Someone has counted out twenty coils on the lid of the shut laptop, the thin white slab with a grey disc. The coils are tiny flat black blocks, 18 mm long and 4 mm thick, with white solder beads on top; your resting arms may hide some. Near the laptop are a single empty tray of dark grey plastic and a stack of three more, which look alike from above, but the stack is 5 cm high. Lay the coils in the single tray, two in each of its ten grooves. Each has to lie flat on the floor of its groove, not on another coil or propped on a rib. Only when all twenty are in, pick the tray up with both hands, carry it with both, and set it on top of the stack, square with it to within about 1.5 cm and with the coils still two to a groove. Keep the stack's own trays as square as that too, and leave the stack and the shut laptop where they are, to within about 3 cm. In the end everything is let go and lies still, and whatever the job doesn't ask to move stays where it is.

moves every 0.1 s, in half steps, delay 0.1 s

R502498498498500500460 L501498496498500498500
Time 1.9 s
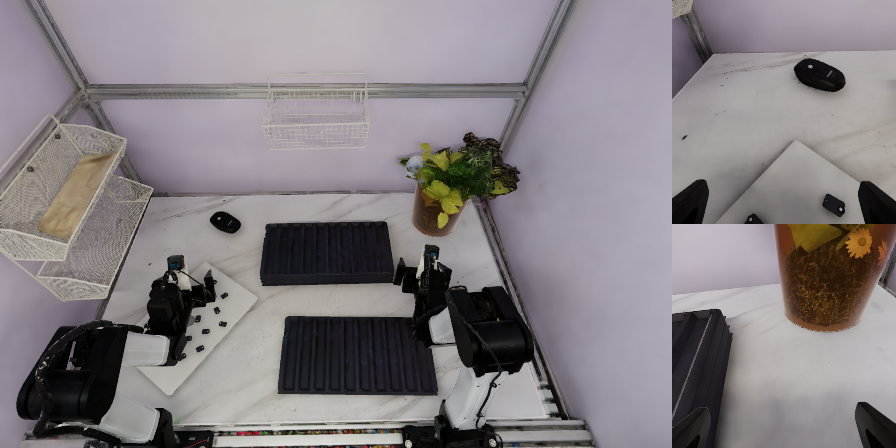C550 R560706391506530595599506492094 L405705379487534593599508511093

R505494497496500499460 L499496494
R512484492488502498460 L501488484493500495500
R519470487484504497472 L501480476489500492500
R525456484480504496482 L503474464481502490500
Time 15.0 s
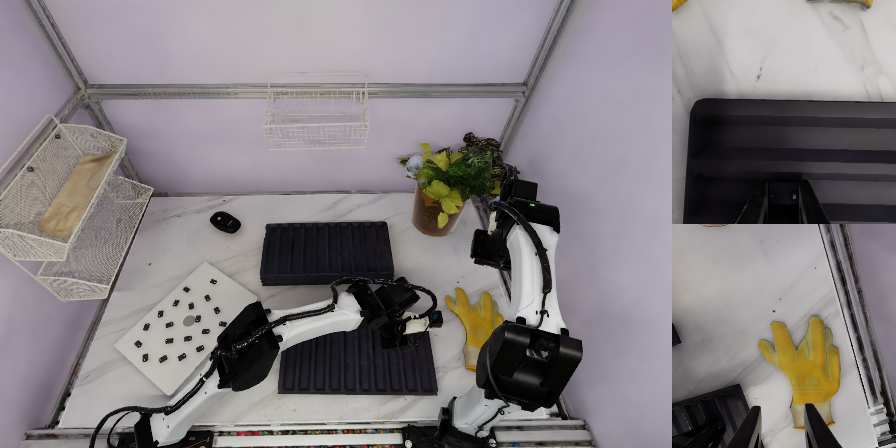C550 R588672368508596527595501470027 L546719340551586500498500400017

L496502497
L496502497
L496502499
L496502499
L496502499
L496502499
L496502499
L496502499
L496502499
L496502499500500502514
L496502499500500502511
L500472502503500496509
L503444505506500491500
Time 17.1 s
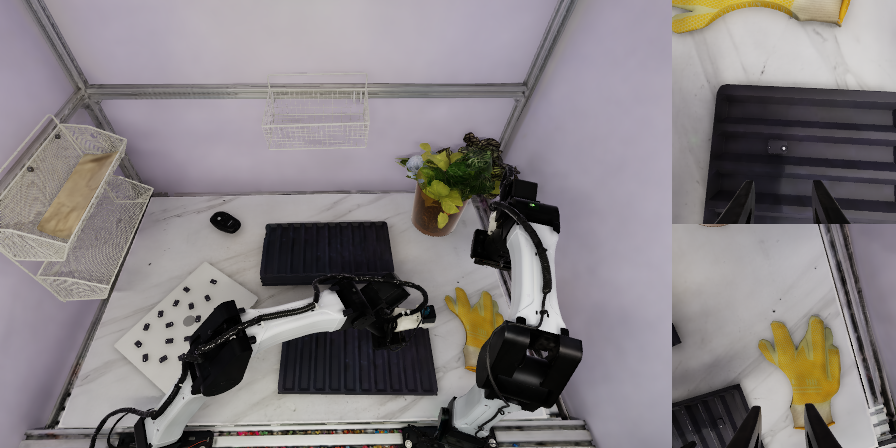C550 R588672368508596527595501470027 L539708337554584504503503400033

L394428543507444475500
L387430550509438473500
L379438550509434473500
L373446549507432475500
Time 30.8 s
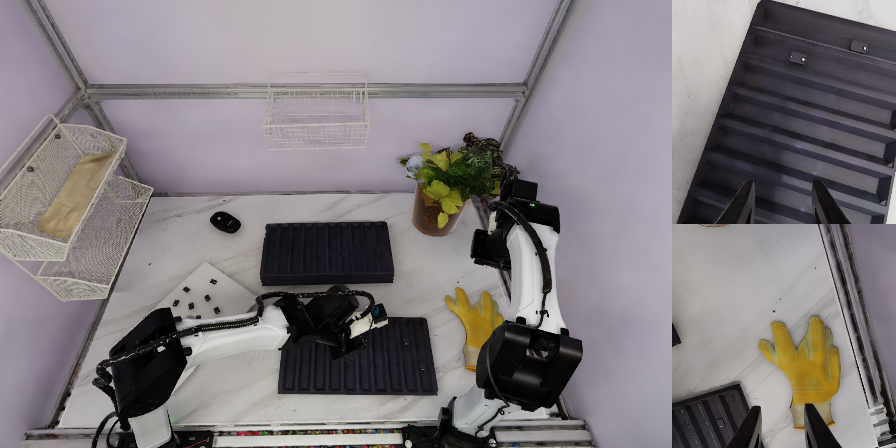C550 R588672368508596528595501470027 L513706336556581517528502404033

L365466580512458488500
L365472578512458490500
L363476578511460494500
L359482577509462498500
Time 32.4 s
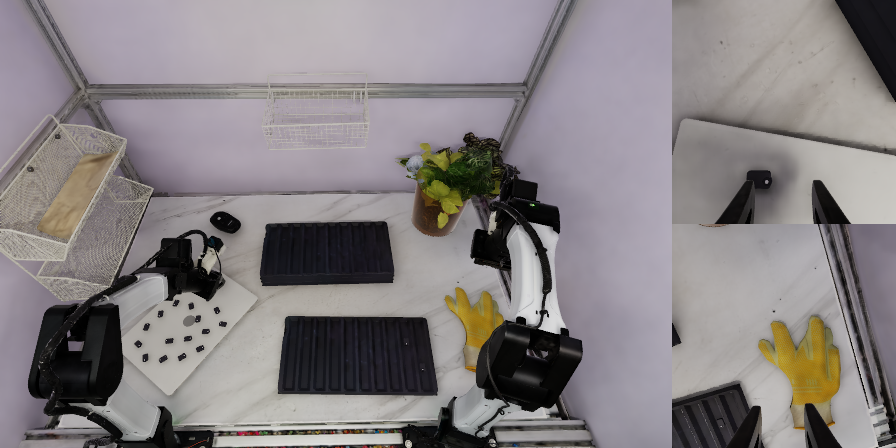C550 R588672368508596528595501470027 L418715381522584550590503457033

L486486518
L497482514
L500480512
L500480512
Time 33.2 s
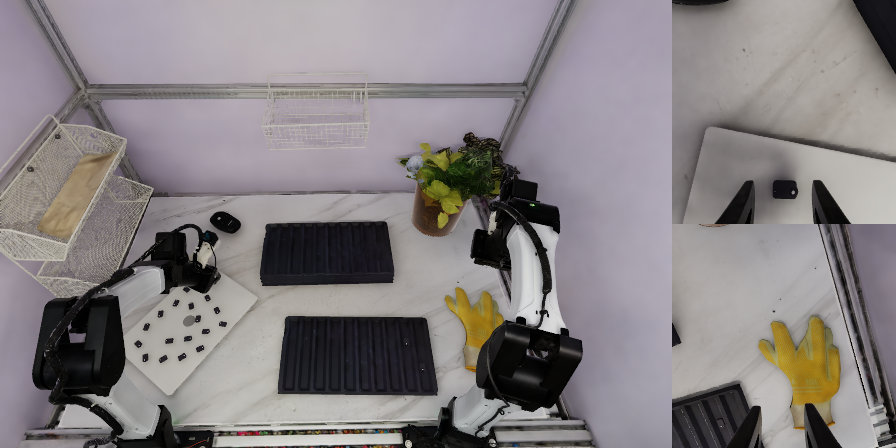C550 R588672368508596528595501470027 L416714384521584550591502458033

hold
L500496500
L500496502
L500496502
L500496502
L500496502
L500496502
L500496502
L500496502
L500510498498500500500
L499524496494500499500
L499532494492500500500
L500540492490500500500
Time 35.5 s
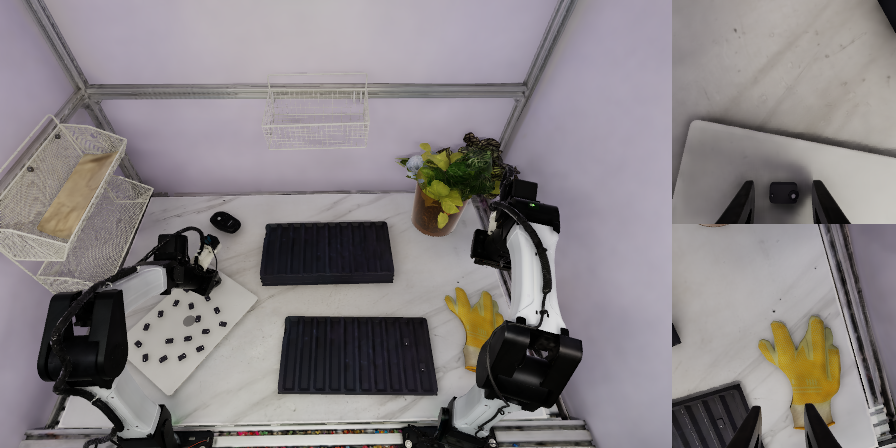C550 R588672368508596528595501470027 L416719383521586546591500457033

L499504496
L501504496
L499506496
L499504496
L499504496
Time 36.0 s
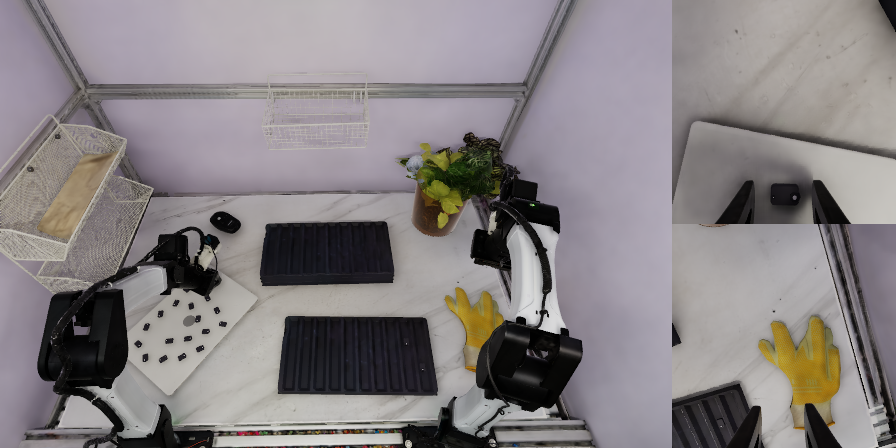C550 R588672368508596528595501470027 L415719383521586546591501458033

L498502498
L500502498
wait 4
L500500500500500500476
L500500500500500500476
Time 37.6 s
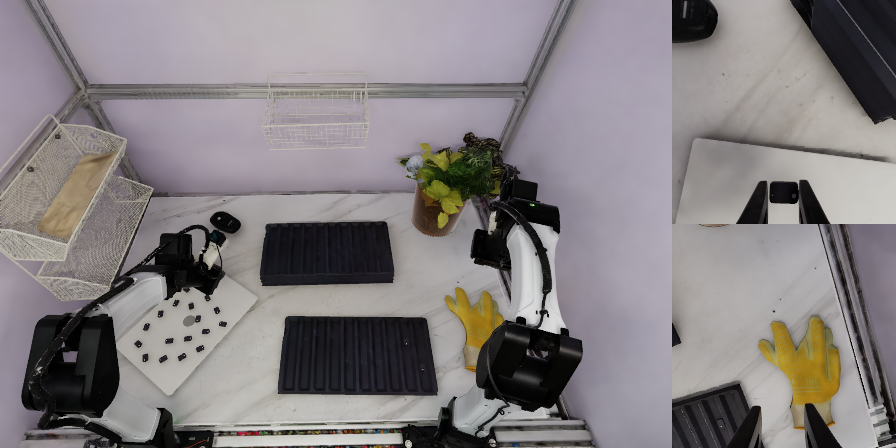C550 R588672368508596528595501470027 L426707380526580554586506449016

L650472441510532492490
L650472447510532492490
L648470451510530490490
L649468455510528490490
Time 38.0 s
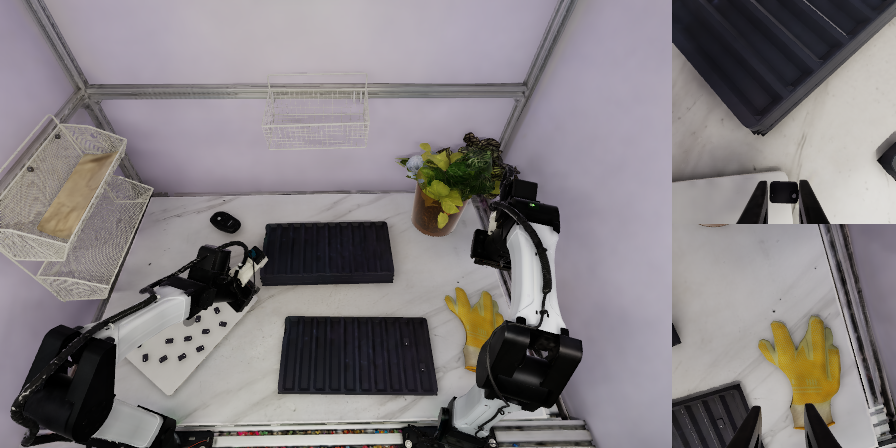C550 R588672368508596528595501470027 L451707368539579547572506431016

L651468457510528488490
L654472460508528489490
L659472469506530489490
L664466474506530489490
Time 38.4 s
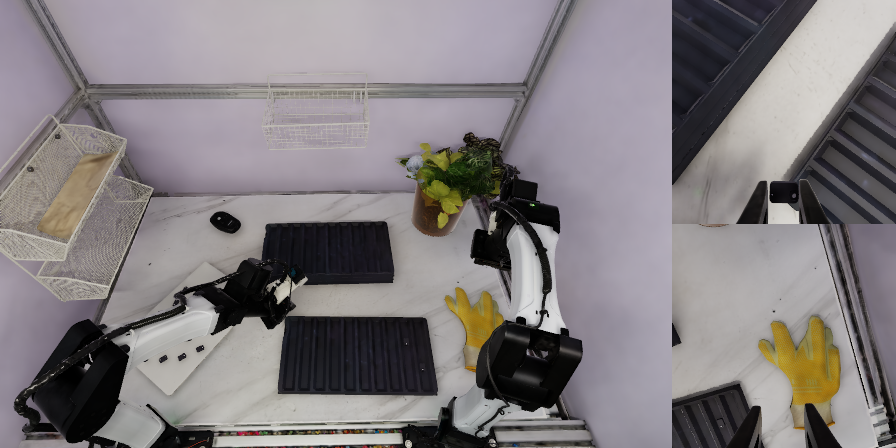C550 R588672368508596528595501470027 L476707357550578538556505417016

L668466475506530489490
L668470473506530491490
L666478470503532493490
L664484470501532496490
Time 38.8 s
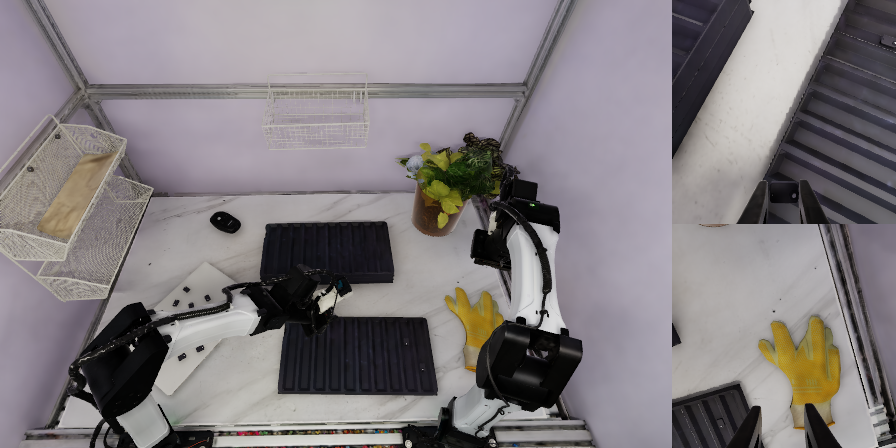C550 R588672368508596528595501470027 L503707351558577527538505408016

L657492469500532500490
L651498463498534502490
L636506460495534503490
L625510461495534503490
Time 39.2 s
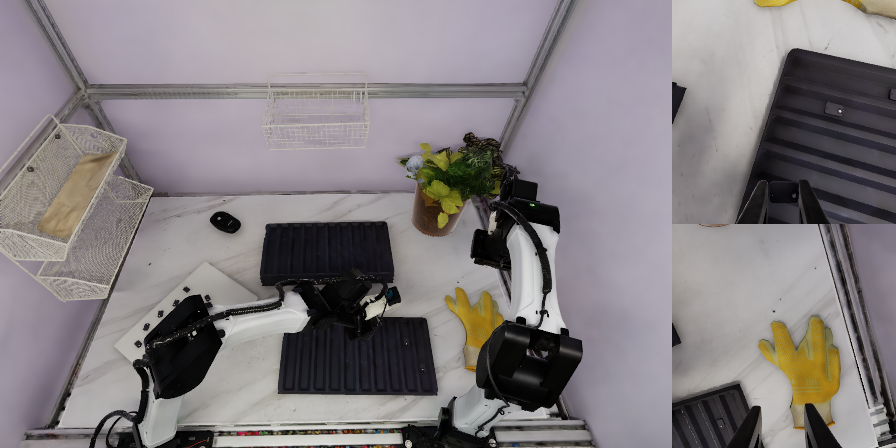C550 R588672368508596528595501470027 L530708347562576518522505402016

L609514464495532505490
L596516465495530505490
L573516469495524507490
L552518471493520507490
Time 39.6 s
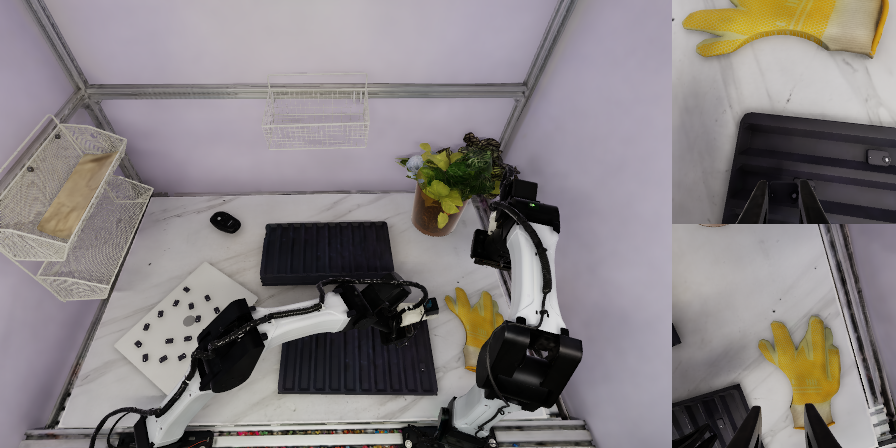C550 R588672368508596528595501470027 L549711343563577508507505400016

L529514475493514507490
L518508481495512505490
L509500483495508503490
L509492485496506499490
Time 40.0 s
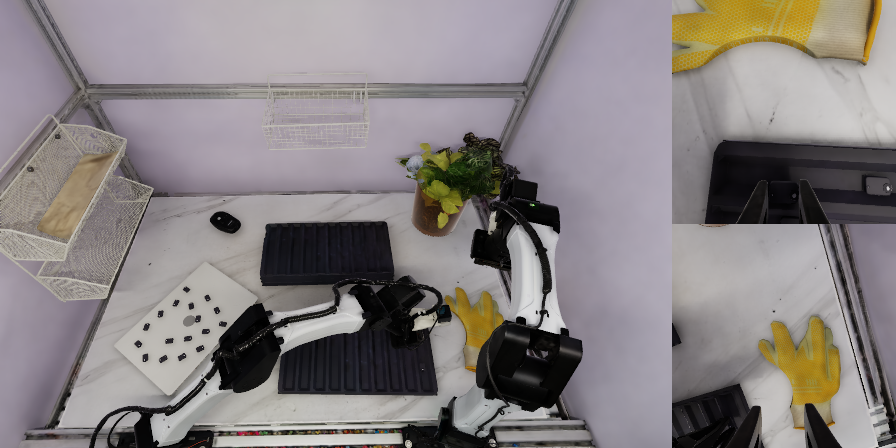C550 R588672368508596528595501470027 L554715341560580503501504400016

L507488487496506499490
L508486487496504497490
L508486487
L510486490
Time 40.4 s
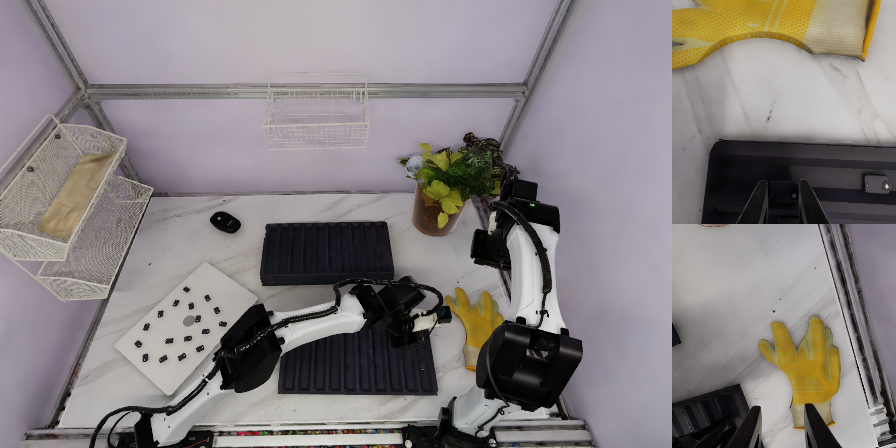C550 R588672368508596528595501470027 L553715341560580502500503400016

L510488492
L507490495
L503498496
L498506498
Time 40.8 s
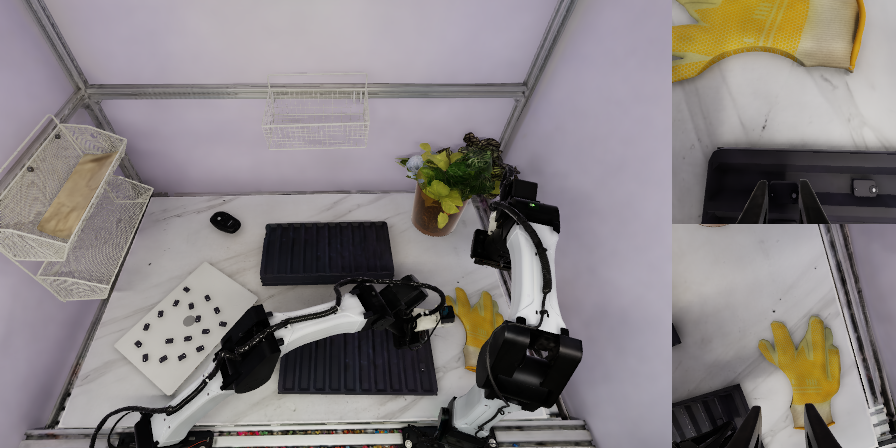C550 R588672368508596528595501470027 L555713340561579501499502400016

L498506500
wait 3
L498516500499500504490
L498530500
L496536499499500506490
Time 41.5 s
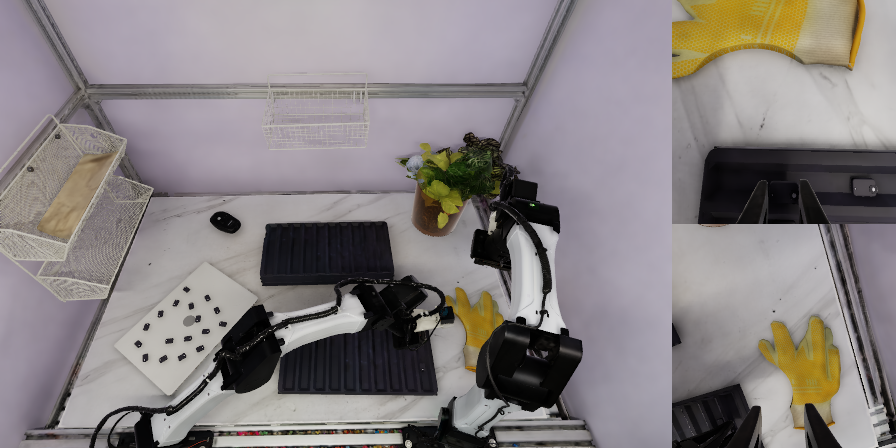C550 R588672368508596528595501470027 L555715339560580500499502400016

L496532499499500506490
L498518500
L500508500
hold
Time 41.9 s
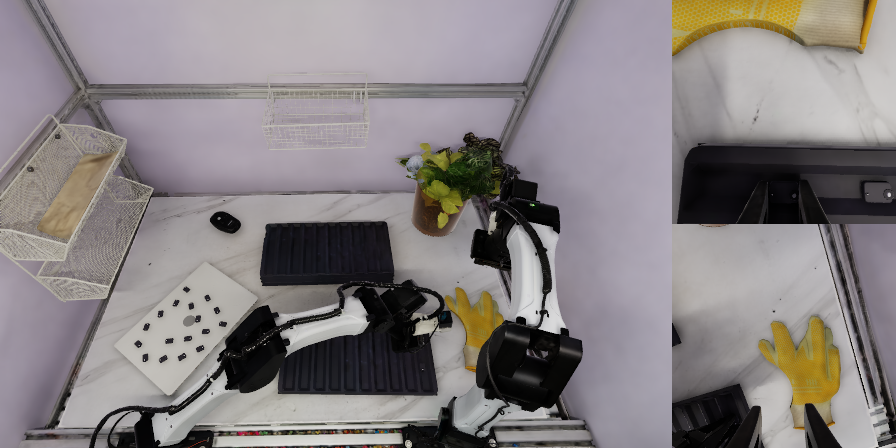C550 R588672368508596528595501470027 L554719339558581499498500400016

hold
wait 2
L499498504500500500514
L499498504500500500511
L503468505503500494509
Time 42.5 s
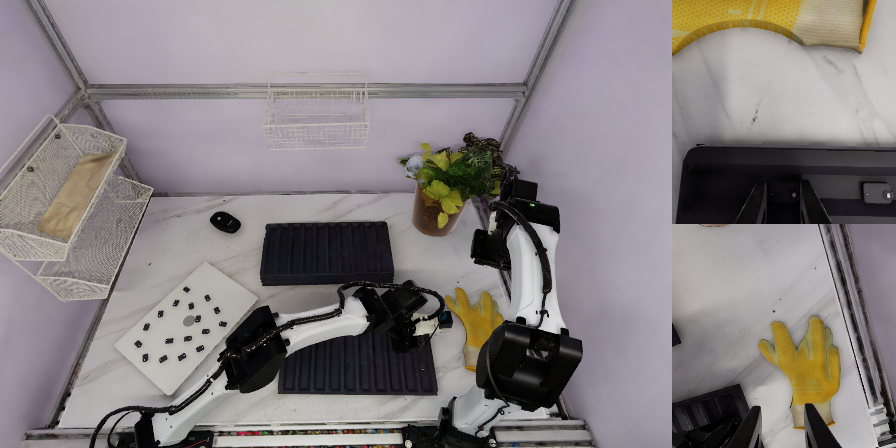C550 R588672368508596528595501470027 L554719339558581499498500400023

L505438505506500491500
L507410507509500485500
L509380508510500479500
L501372506512498478507
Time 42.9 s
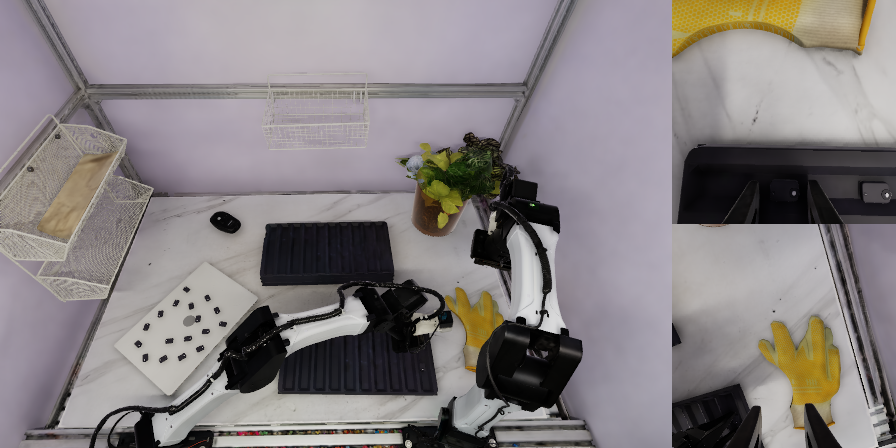C550 R588672368508596528595501470027 L554718339558581499498500400028

L495370505512498478507
L467386504512494480500
L447410502509490483500
L414434502508486487500
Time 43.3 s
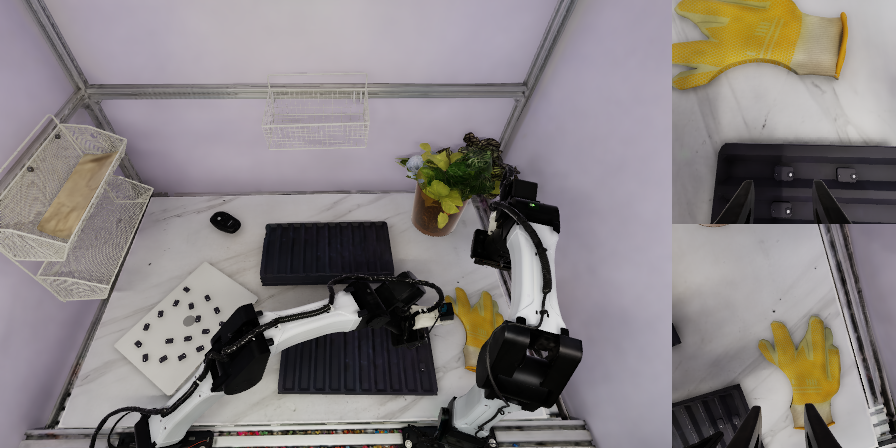C550 R588672368508596528595501470027 L552706338563578502499503400034

L404436504509482485500
L386438513509478483500
L383436519512474480500
L374442519512472480500
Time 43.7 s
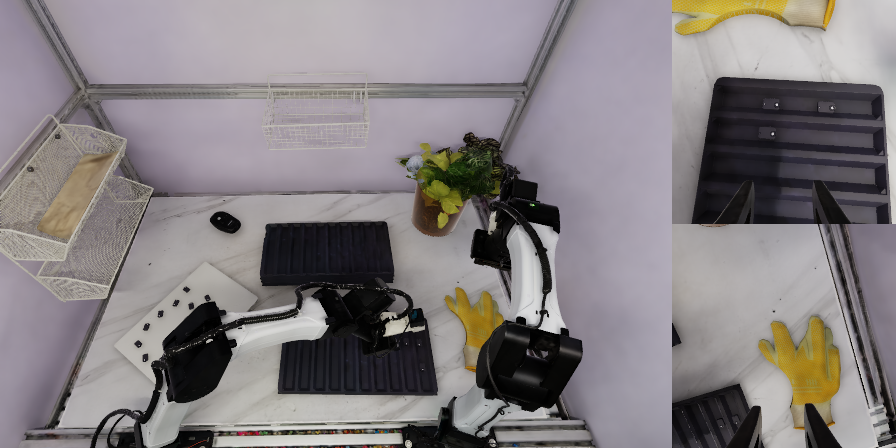C550 R588672368508596528595501470027 L533705334561579505504503400034

L371450516512472482500
L365458515511472484500
L359464514511472484500
L351470513510472490500
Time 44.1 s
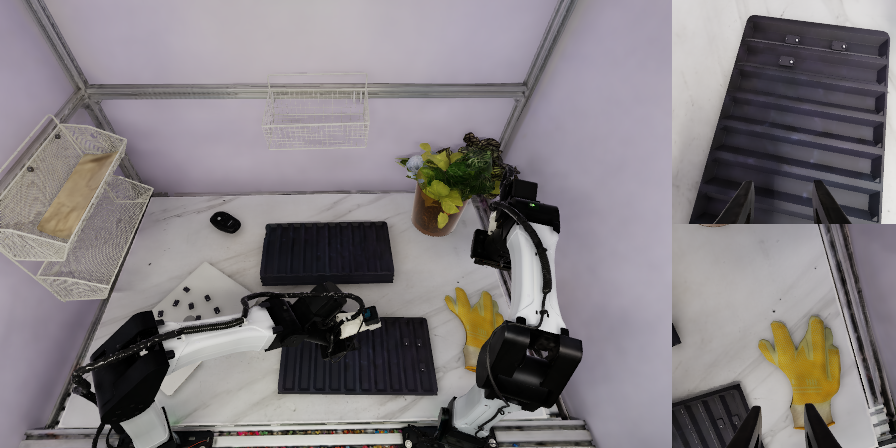C550 R588672368508596528595501470027 L510703334562577514517505402034

L346476510507472495500
L340482508504472501500
L327498502500474508500
L316516494495476515500
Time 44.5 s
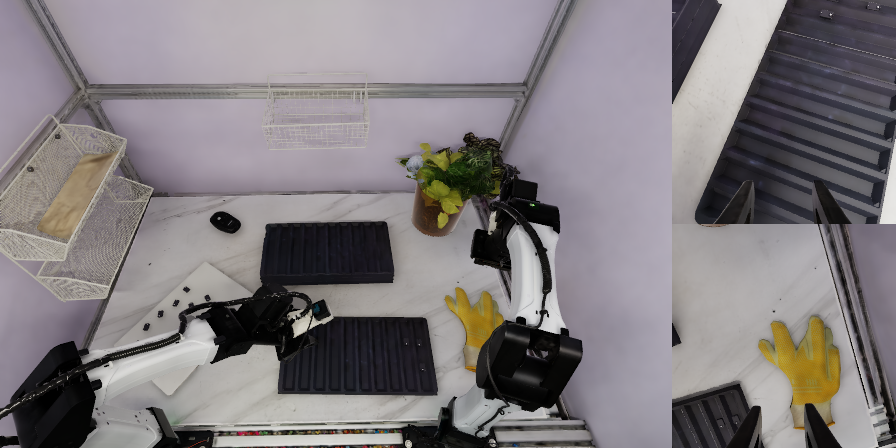C550 R588672368508596528595501470027 L485699336560576526532507406034

L314528485490478519500
L321538480488482518500
L328544476488484518500
L344546473491490515500
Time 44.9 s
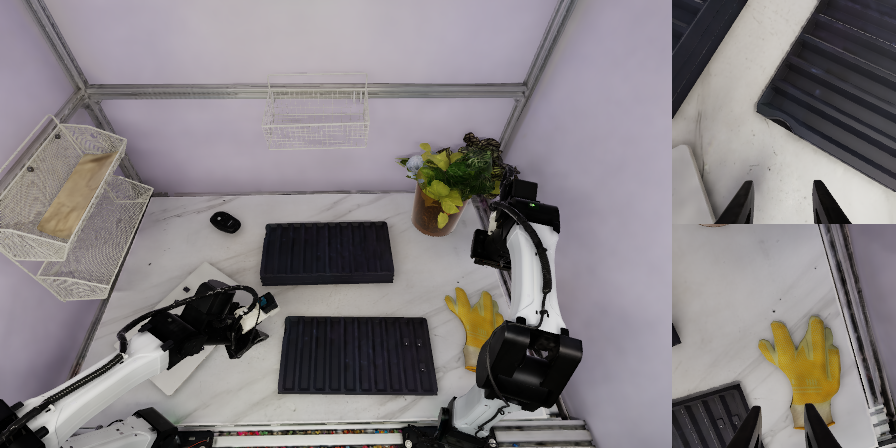C550 R588672368508596528595501470027 L455701339548580535549508413034

L360544474492494513500
L375538474494498509500
L384532476496500509500
L388526477497500507500
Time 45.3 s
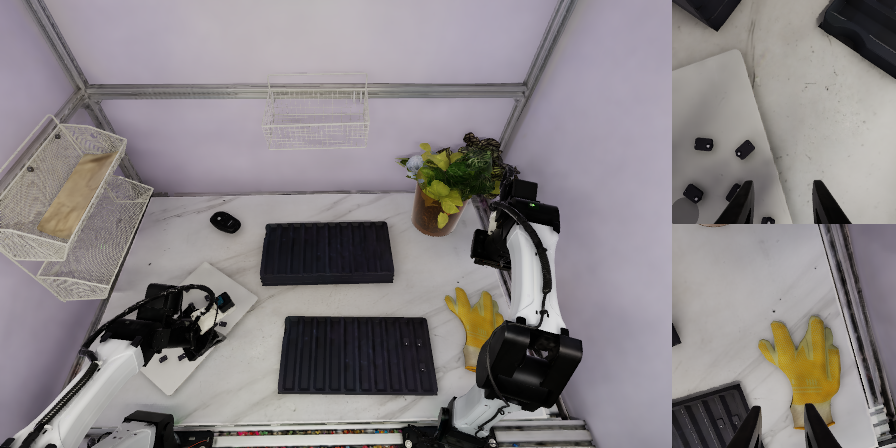C550 R588672368508596528595501470027 L429706340537585537560509420034

L390524479495500507500
L383520482495498505500
L378510491499498506500
L367502501503498507500
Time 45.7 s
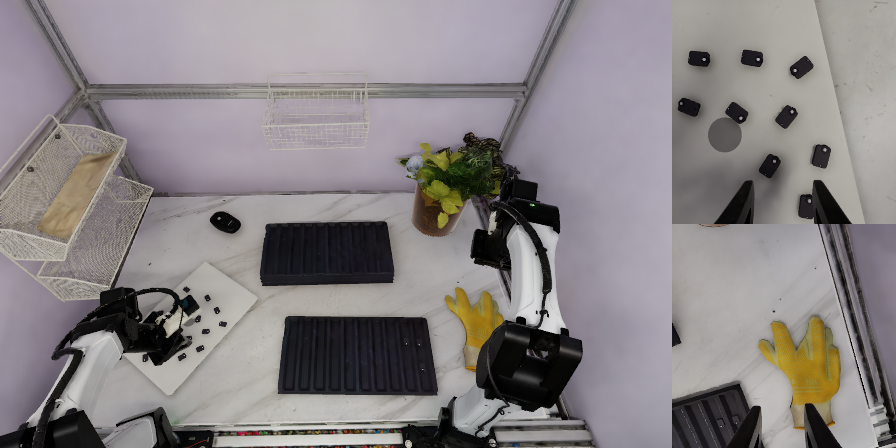C550 R588672368508596528595501470027 L407711338529589536568507427034

L365502505503498507500
L385504505503498505500
L406506503503500505500
L445504502
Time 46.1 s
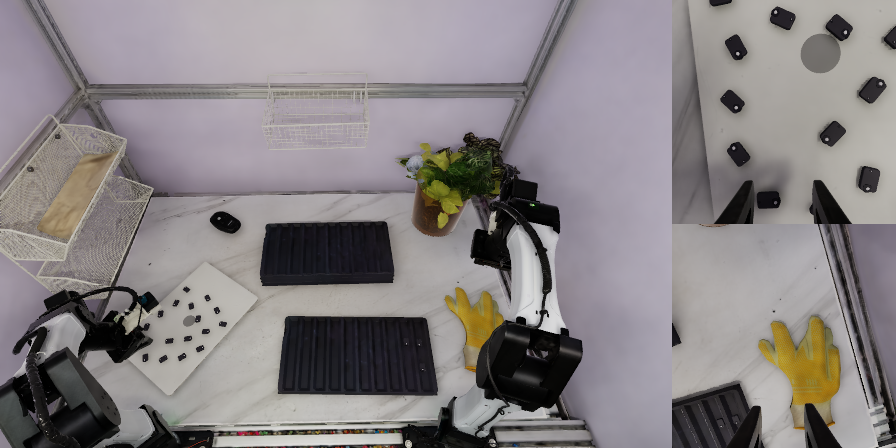C550 R588672368508596528595501470027 L383713339523590537573509433034

L465502502504504503500
L486498499
L494494499
L500492498
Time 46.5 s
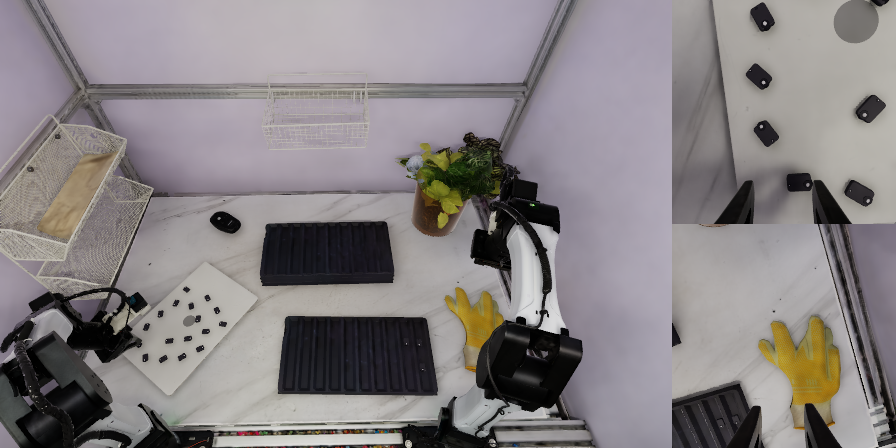C550 R588672368508596528595501470027 L377715340522590536572510432034

L500492498
L500494498
L500494498
L502494498
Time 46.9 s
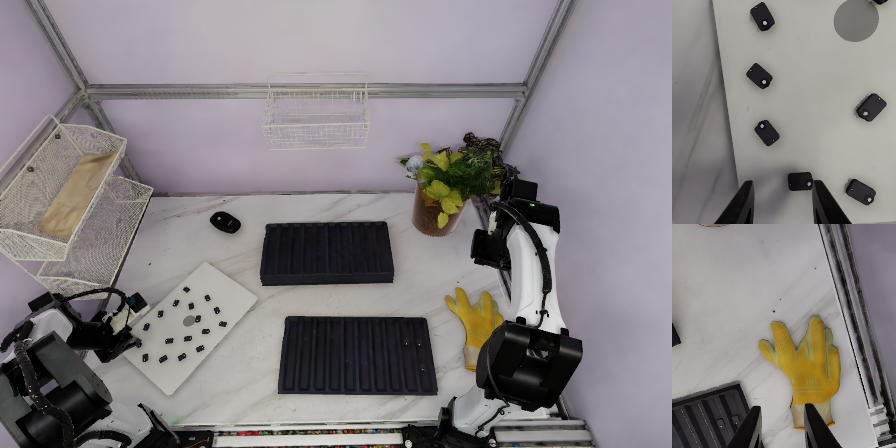C550 R588672368508596528595501470027 L376715340522590536572510431034

L502494498
L504494499
L504494499
L504494499
L504498499
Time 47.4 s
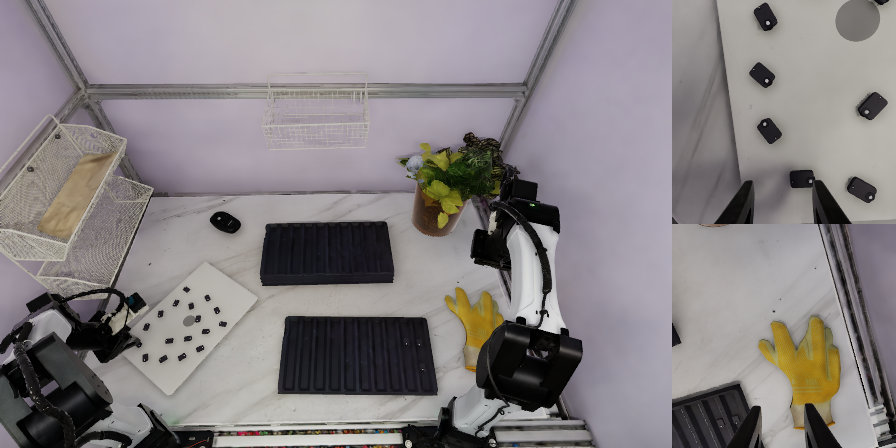C550 R588672368508596528595501470027 L376714340522590537572511432034

L505500497
L505502497
L503502496
hold
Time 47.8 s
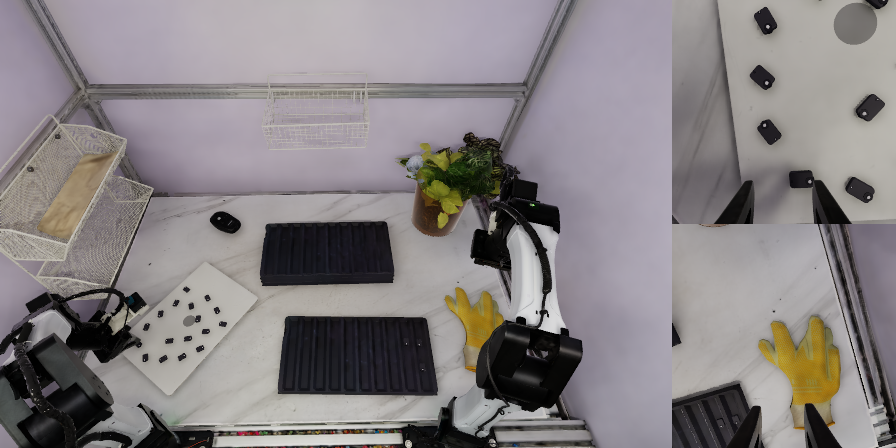C550 R588672368508596528595501470027 L376714340522590538572511431034

hold
L505516493495486493500
L508532487490474488500
L511538486488474486500
L506538489488482488500
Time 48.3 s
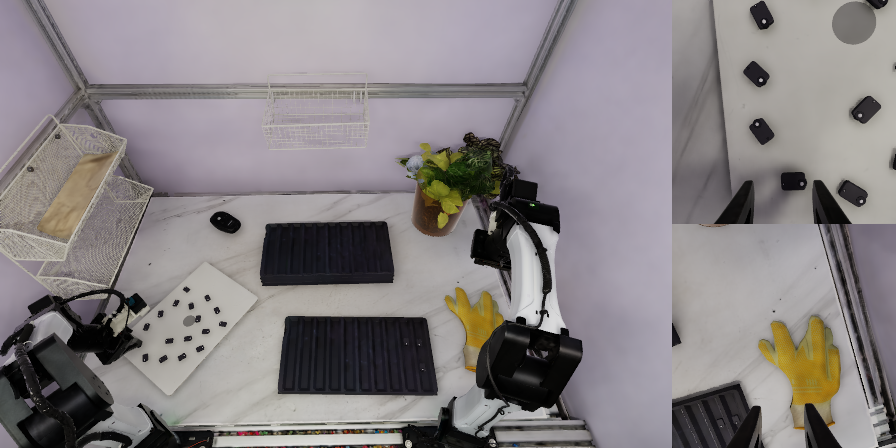C550 R588672368508596528595501470027 L378716339523590537576507435034

L498526498493488493500
L498522500495492495500
L498516500496494497500
L500516498496496497500
